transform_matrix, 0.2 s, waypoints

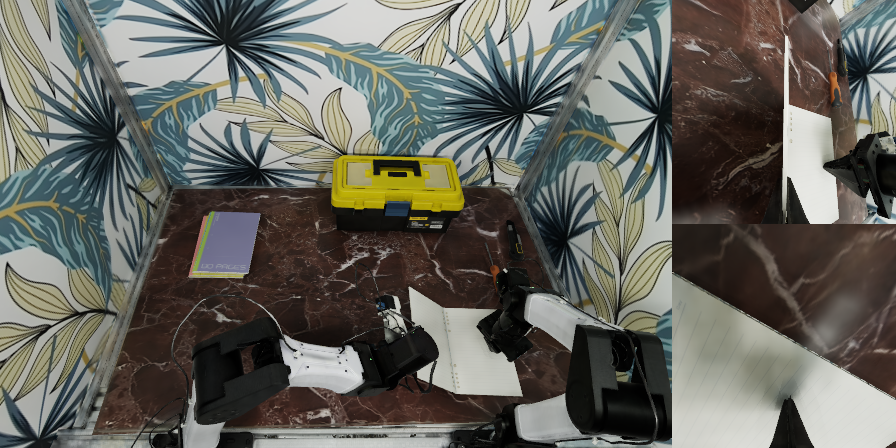R 209 -341 15, 1 -5 -100, -87 -48 1, 0. L 215 -149 91, 64 -54 -56, -1 -73 69, 2. Camera -116 48 897, 62 -2 -78, -1 -100 1
right matrix: 0.485 -0.875 0.014 0.209 -0.873 -0.485 -0.051 -0.341 0.051 0.012 -0.999 0.015; gripper: 0.000
left matrix: 0.772 -0.009 0.636 0.215 0.433 -0.725 -0.535 -0.149 0.466 0.688 -0.556 0.091; gripper: 0.002

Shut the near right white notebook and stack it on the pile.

right matrix: 0.491 -0.871 0.011 0.207 -0.871 -0.491 -0.034 -0.337 0.034 0.007 -0.999 0.023
left matrix: 0.769 -0.019 0.639 0.217 0.427 -0.728 -0.536 -0.150 0.475 0.685 -0.552 0.099; gripper: 0.000
